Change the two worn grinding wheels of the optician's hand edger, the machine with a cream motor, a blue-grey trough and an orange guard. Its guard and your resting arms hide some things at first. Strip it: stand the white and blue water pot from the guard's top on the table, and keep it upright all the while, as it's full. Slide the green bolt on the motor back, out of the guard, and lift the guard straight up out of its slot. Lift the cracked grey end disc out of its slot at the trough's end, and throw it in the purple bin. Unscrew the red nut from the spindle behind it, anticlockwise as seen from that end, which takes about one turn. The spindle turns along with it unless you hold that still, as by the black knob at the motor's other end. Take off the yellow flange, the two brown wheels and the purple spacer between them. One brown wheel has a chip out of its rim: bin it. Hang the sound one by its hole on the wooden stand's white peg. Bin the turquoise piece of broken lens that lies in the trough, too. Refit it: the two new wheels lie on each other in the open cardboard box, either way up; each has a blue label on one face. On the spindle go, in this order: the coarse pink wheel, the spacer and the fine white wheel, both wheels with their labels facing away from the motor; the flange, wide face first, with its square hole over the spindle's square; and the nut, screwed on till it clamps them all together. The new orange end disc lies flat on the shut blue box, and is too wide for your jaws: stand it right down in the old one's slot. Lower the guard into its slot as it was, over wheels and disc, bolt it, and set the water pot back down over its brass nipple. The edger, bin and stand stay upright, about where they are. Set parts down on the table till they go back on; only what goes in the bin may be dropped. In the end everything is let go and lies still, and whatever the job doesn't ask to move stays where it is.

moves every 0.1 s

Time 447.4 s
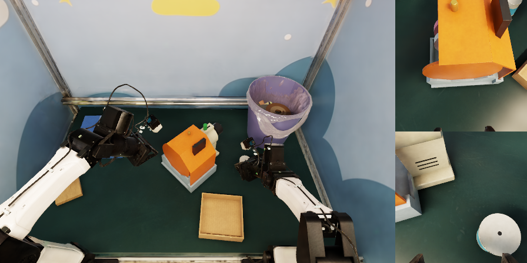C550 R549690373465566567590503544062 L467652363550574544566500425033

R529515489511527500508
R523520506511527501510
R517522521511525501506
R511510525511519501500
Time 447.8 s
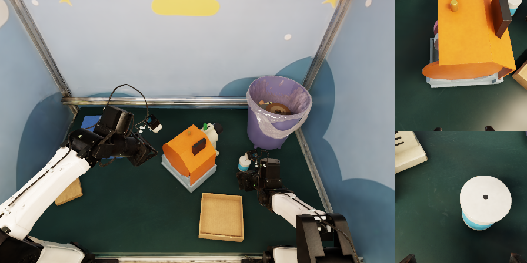C550 R554702371480566573597501526073 L467652363550574544566500425033

R510506528511517502500
R509499527512515502500
R507498523510512501500
R506498520508509501500
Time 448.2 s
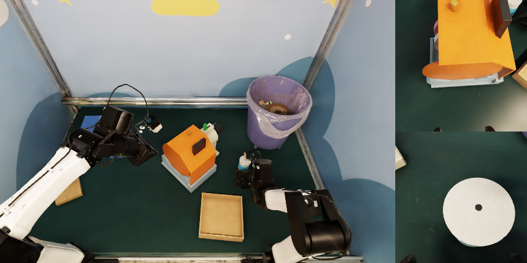C550 R554707376486564576598501517073 L467652363550574544566500425033

R506494521509507501500
R506493521508505501500
R505492520508505501500
R504490518508504501500
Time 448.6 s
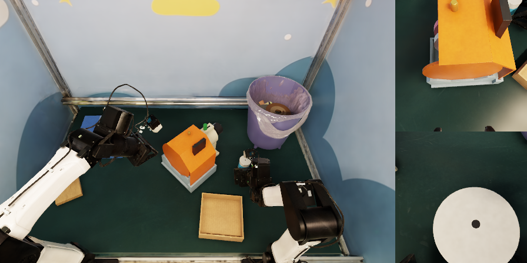C550 R554710380487562577599501515073 L467652363550574544566500425033

R505491517507504500500
R504493515506504500500
R505494515506504500500
R505494515506504500500
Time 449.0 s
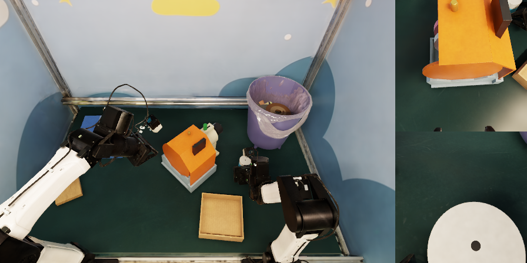C550 R554711383487562578599501515073 L467652363550574544566500425033

R505493513505504500500
R505491510506504500500
R505490508506504500500
R505491506505504500500
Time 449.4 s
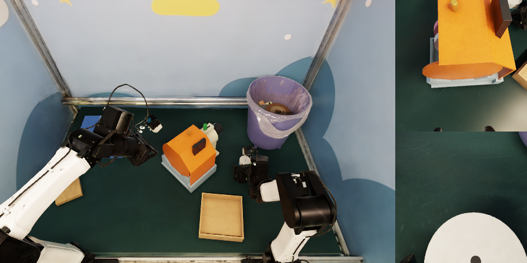C550 R554711385487561579599501515073 L467652363550574544566500425033

R505492505504504500500
R505492505504504500500
R504493504504504500500
R503495503503503500500
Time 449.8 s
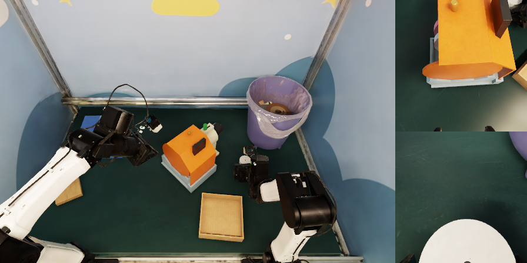C550 R555709386490558580599501512073 L467652363550574544566500425033

R502497501
hold
hold
R500501498
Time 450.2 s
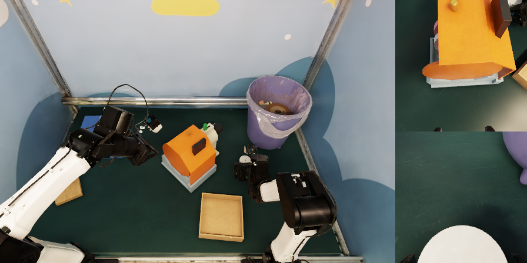C550 R555709386491557581599500511073 L467652363550574544566500425033

R499501498
R499501498
R499501498
R500501498
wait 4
R500500501
R500500503
R500500503
R501500503
R501500503500500500460
R501500503500500500460
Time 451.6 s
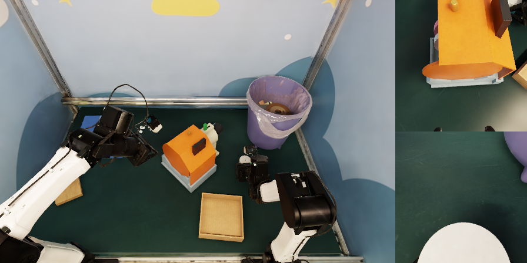C550 R555709386491558581599500511050 L467652363550574544566500425033

R501500503500500500460
R501500503500500500460
R501500503500500500460
R500500503500500500460
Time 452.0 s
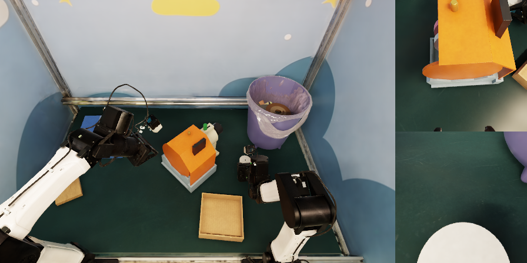C550 R555709386491558581599500511046 L467652363550574544566500425033

R500488503
R500476503
R496463503500499500490
R492451505502498500490
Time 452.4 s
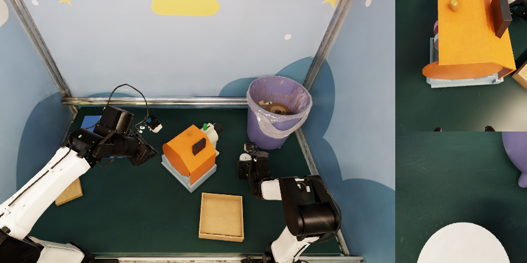C550 R555706386491560580599501511046 L467652363550574544566500425033

R483443509503495500490
R475442509501493500490
R470442506499491500490
R470441502498491500490
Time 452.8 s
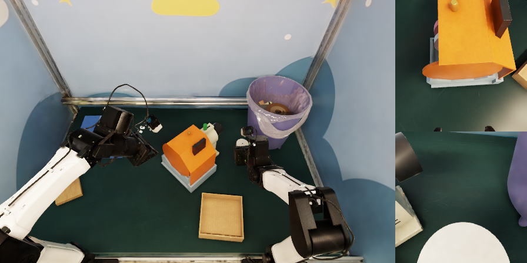C550 R549687392486556582599501516046 L467652363550574544566500425033

R472441497498491500490
R473441493498491499490
R471442491498491499490
R468442492498491499490
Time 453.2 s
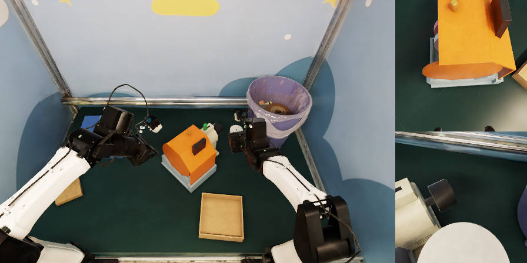C550 R539665393478556580597501525046 L467652363550574544566500425033

R463446495498491499490
R459449499499491499490
R459466504498492499490
R461482507496494498490
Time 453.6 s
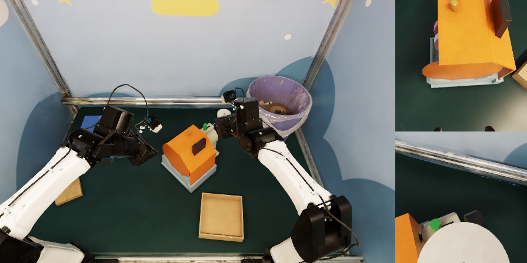C550 R525647395469554578593501536046 L467652363550574544566500425033

R466493508495496498490
R465494510497496499490
R464490512499496500490
R464489512501496500490
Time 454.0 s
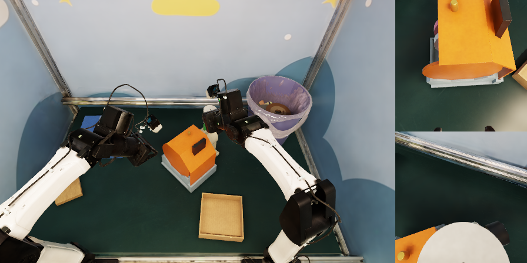C550 R512646398465558573590501543046 L467652363550574544566500425033

R461492508501495501490
R459497502501494501490
R460499500501493501490
R473498500501496501490
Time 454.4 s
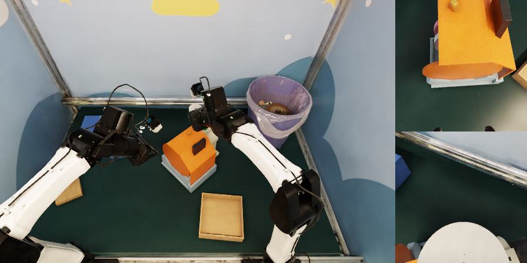C550 R500646399459559570587501550046 L467652363550574544566500425033

R484498494502496501490
R491499488502496501490
R492500484502495501490
R491497482503495502490
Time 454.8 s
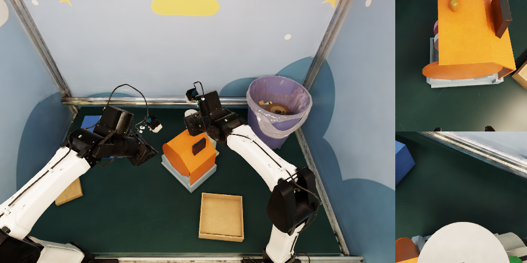C550 R497652396459563566585501552046 L467652363550574544566500425033

R493486487506496503490
R494481492508497504490
R495481496508498505490
R496485497507498504490
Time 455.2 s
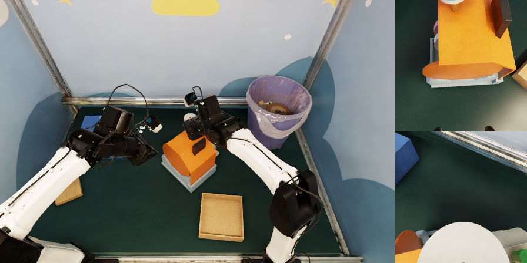C550 R496654394458563565585501553046 L467652363550574544566500425033

R496488497507498504490
R496489497507498504490
R496489498507498504490
R495485498507498504490
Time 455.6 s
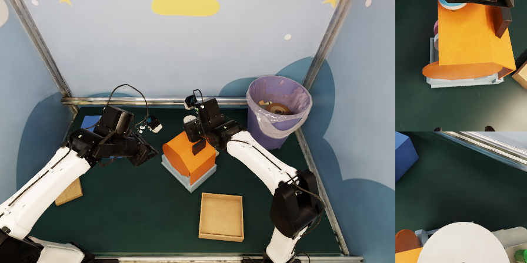C550 R496656394457562566584501553046 L467652363550574544566500425033

R496485498506498503490
R496485497505498503490
R496485497505498503490
R497485497505498503490
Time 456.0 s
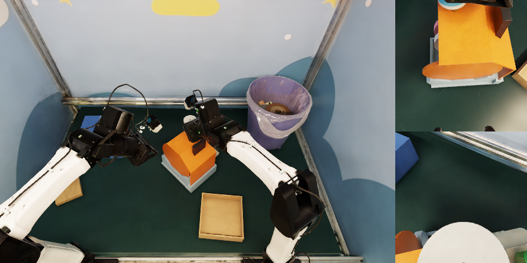C550 R496656394457562566584501554046 L467652363550574544566500425033

R496485497505498503490
R497485497505498502490
R497487499505499502490
R499492500503499501490
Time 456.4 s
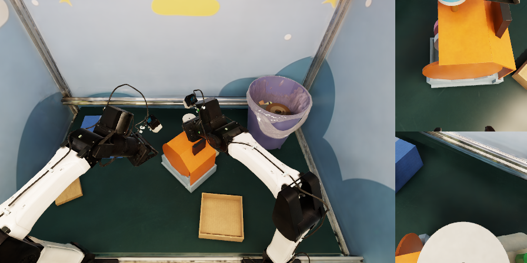C550 R495652393455558568583501555046 L467652363550574544566500425033

R500498501
R501502501
R501503501
R501503501
R501503501
R501503501
R501503501
R501503501
R500503501
R500503500
R500505499
R500507498
R500508497
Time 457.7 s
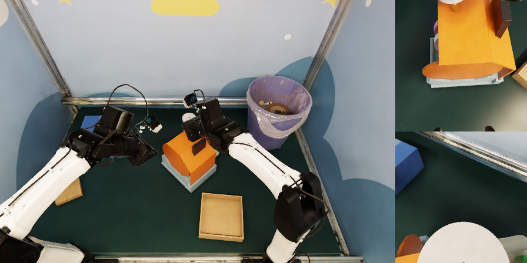C550 R495652393454558568583501556046 L467652363550574544566500425033

R500509496
R499505497
R499500498
R498495499
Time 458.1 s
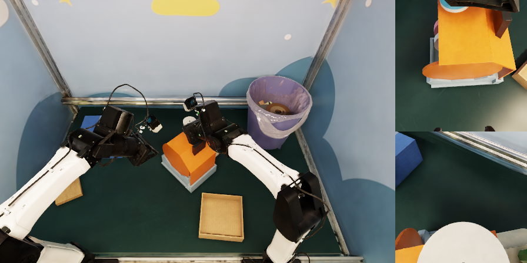C550 R496655392455560567583501556046 L467652363550574544566500425033

R498494499502501502490
R498495499
R498495499
R499495499
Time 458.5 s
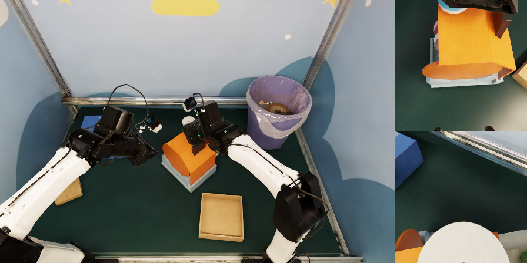C550 R495655392455559567583501556046 L467652363550574544566500425033

R500495499
R501495500
R501495500
R501497500
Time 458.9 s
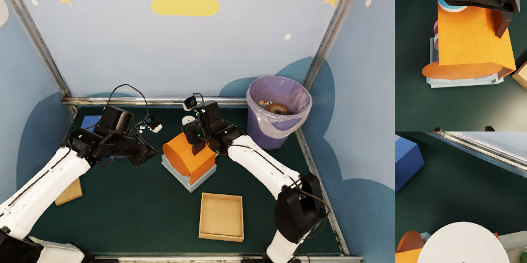C550 R495654392454558568583501555046 L467652363550574544566500425033

hold
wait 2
R499503500
R500506500
R500509500
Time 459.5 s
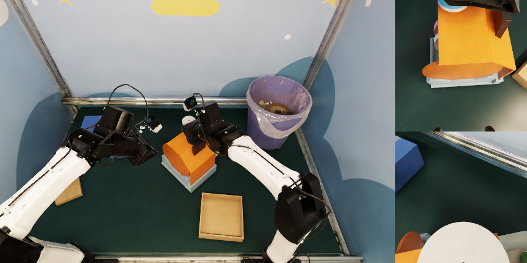C550 R495655392454558568583501555046 L467652363550574544566500425033

R500510500
R500509500
R499508501
R500509501
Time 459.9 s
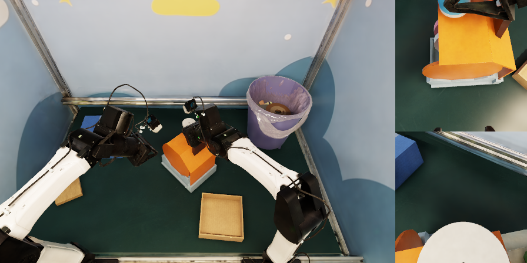C550 R495658392454558568583501555046 L467652363550574544566500425033

R500510500
R500508500
R500505500
R500503500
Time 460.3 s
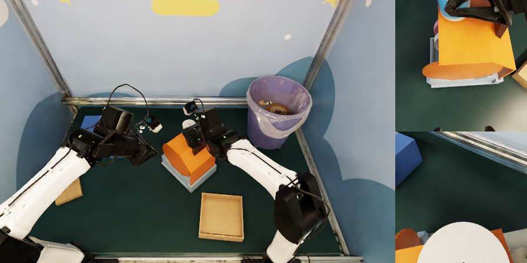C550 R495659392454557568583501555046 L467652363550574544566500425033

R500502500
R500502500
R500502500
R500502500
R500502500
R500502500
R500502500
hold
R500502500
hold
R500502500500500499531
R500502500500500499531
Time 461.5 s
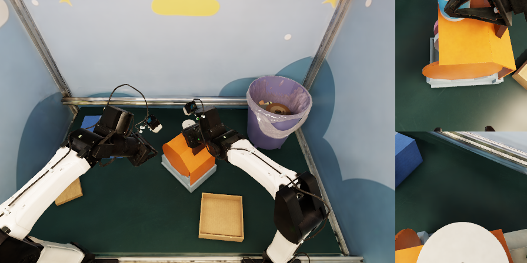C550 R495659392454557568583501555061 L467652363550574544566500425033

R500502500500499499528
R500503499
R500504499
R501504499
R501504499
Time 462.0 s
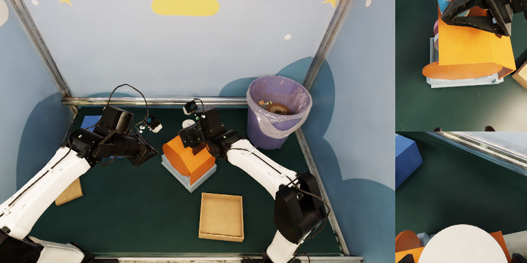C550 R495659392454557568583501555076 L467652363550574544566500425033

R507494489
R514484479
R520474470
R523466466
